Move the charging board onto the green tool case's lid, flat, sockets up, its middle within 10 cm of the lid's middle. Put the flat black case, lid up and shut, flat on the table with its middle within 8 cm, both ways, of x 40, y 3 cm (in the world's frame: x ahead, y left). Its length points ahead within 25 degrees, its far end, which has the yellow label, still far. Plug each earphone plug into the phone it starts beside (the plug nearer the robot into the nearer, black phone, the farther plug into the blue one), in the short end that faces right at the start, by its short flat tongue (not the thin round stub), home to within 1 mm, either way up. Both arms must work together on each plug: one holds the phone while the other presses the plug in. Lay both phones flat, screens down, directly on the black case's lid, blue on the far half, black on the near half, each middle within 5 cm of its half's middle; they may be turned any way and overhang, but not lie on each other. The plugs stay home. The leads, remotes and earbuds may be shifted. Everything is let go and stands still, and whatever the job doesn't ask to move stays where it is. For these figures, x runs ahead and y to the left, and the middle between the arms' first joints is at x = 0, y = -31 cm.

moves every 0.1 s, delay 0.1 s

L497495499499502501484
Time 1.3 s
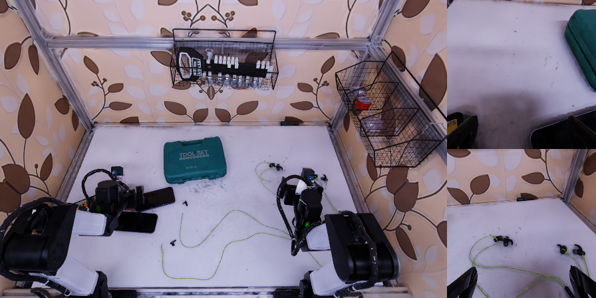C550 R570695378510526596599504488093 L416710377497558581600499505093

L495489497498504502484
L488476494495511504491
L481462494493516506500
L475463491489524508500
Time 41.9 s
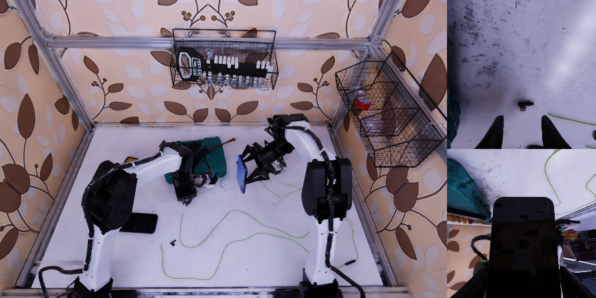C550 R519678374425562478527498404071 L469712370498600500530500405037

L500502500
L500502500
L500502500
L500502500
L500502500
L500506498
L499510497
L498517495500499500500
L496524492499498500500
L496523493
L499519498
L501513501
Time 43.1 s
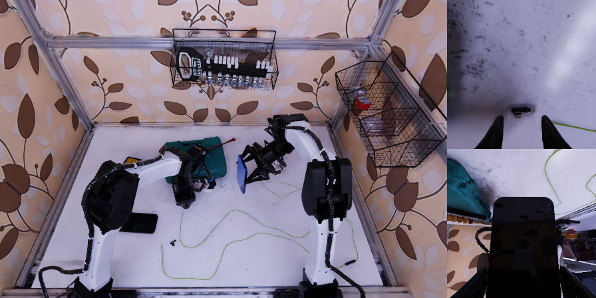C550 R519678374425562478527498404071 L467717368497600499531500405037

L501511500
L499510497
L498510496
L498509496
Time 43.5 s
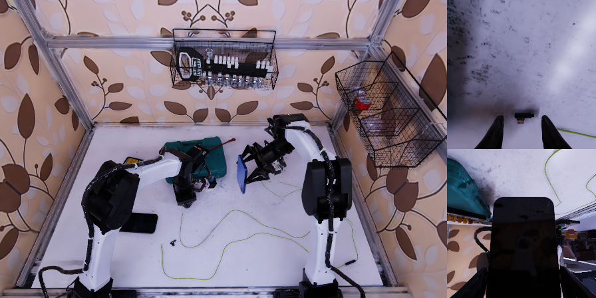C550 R519678374425562478527498404071 L468718368498600500531501405037

L499507497
L500505498
L500503498
L500504499
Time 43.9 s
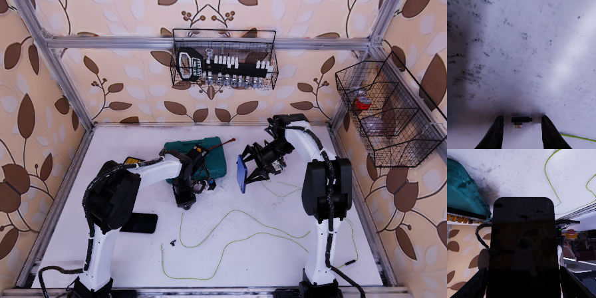C550 R519678374425562478527498404071 L467720368497600499532500405037

L500505500
L500506499
L500506499
L500506499
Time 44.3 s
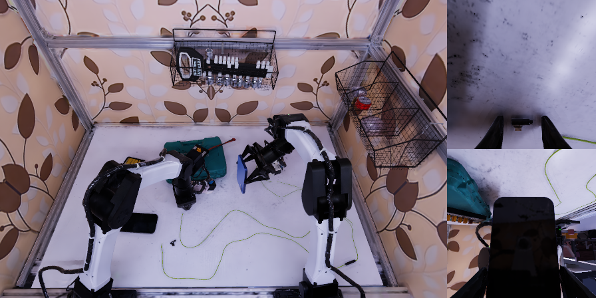C550 R519678374425562478527498404071 L468720368498600499532500405037

L500506499
L500506499500500500472
L500506499500500500472
L499506498499500501485
L499506497499500501492
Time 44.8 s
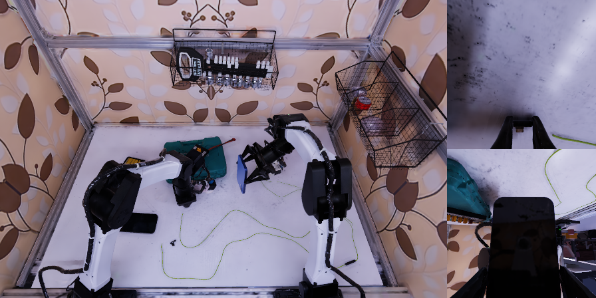C550 R519678374425562478527498404071 L468720368498600500532501405018

L498506497499500501492
L498506497499500501492
L498506498
L498506498
L498506498
L498506497
L498506497
L498506498
L498506498
L498506497
L498506497
L498506497
L498506498
L498506497
L498506498
L498502498
L497499498
L496486497500499499490
L495474497500498496490
R496500499 L498460496504495487490
R492500498 L501446497509492478490
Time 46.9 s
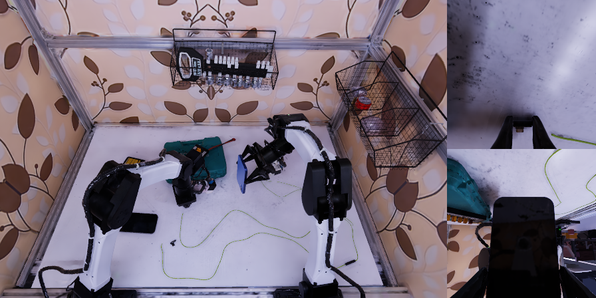C550 R519678374425562478527498404071 L467719367500600499533499406018

R482500495 L507436500514488468490
R472500493 L516434505518487461490
R462497490 L522436508519488457490
R459491491503501501490 L525437508520490455490
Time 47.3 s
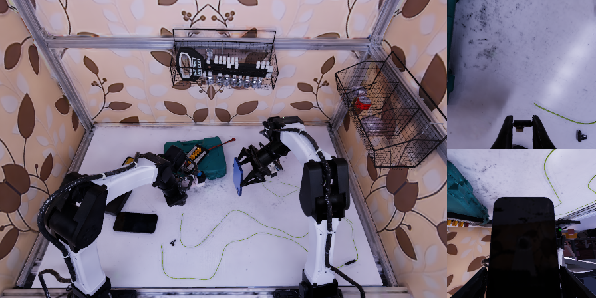C550 R513681371426563474528494404071 L466705363528595513545499411018

R460487493504502501490 L527433510521494453490
R462484495505503502490 L528427511522496451490
R471484498505503502490 L528420512524501450490
R478486499504503502490 L528415511525504450490
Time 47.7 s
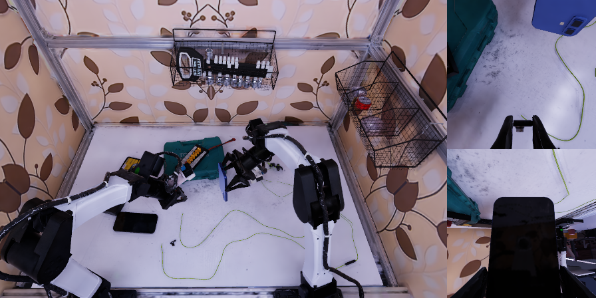C550 R500682368427563474529494404071 L471692362564570531552490415018

R488486502504503502490 L527410508527510452490
R494487502504503502490 L526406505529513454490
R497486501505502502490 L525406503531516458490
R497486500505501502490 L523408499531518462490
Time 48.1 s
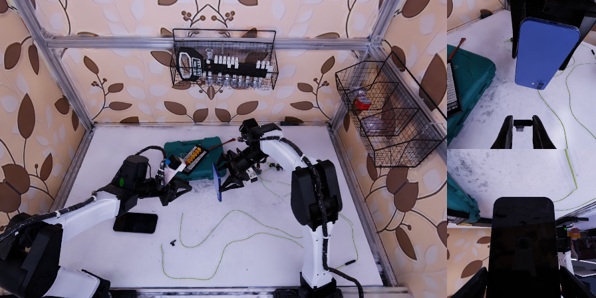C550 R498682368427563475527493404071 L477678364586538536543487411018

R497485500505501502490 L523425499528515470490
R497485500505500502490 L521445499523512478490
R498487500504500502490 L517463498517508486490
R498492500503500501490 L514471497513505491490
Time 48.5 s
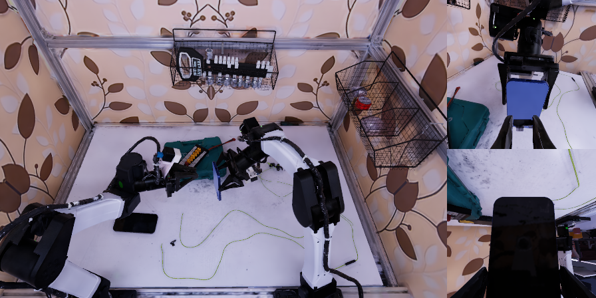C550 R498679368426563478526497404071 L483666366595512530531493405018

R499498501 L509474496511503494490
L505476497510502495490
L503479499509501496490
L502481499508501496490
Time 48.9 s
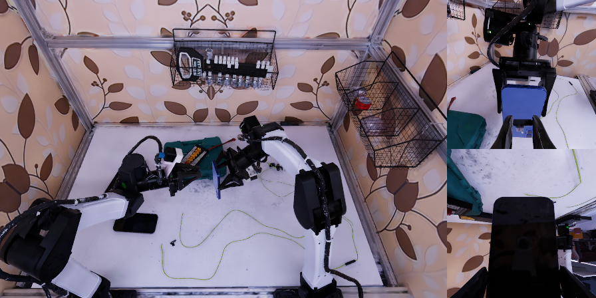C550 R498678368425563478526498404071 L485664366595508529529496404018

L502482499508501497490
L502483499507501497490
L502485499506501498490
L502486499505501498490
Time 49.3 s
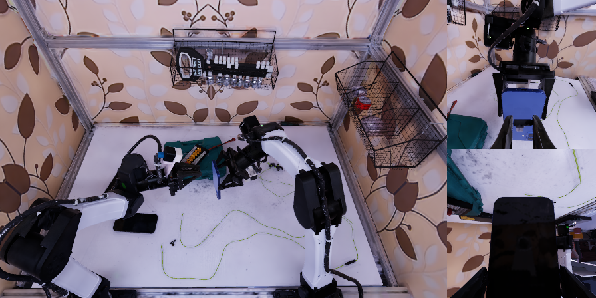C550 R498678368425563478526498404071 L485663366596506529529498404018

L501488500504500498490
L501489500504500499490
L500492500
L500494500
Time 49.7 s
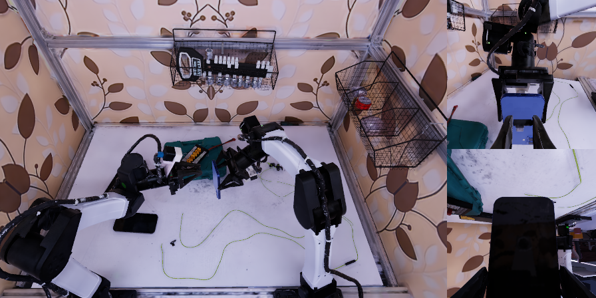C550 R498678368425563478526498404071 L486661366596504528528500404018

L499497500
hold
hold
L500502501
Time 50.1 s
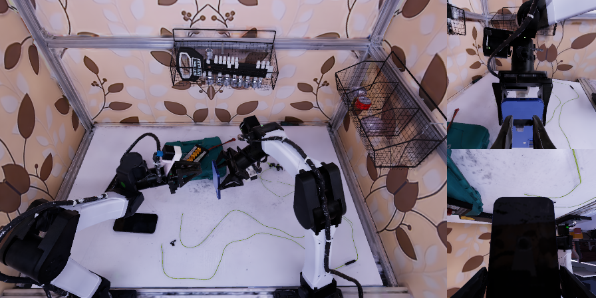C550 R498678368425563478526498403071 L486660366596503528528502404018

L500502501
L500502501
L500502501
L500502500
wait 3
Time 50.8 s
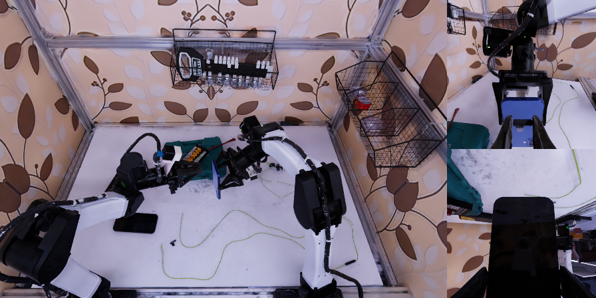C550 R498678368425563478526498403071 L486660366596504528528501404018

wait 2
L502495501499500498490
L505491502499500496490
L512488503499500495490
L518487505500500494490
L521492507499499495490
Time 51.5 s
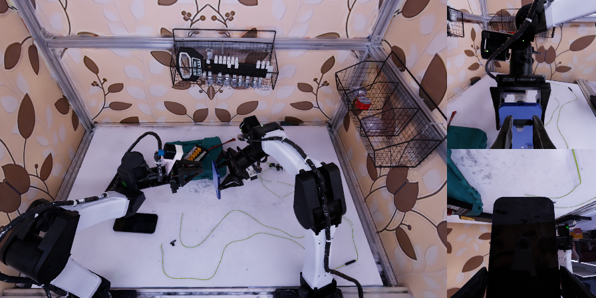C550 R498678368425563478526498403071 L489656365596501527527501404018

L519500509498498497490
L515503509498498498490
L510503509
L508504508
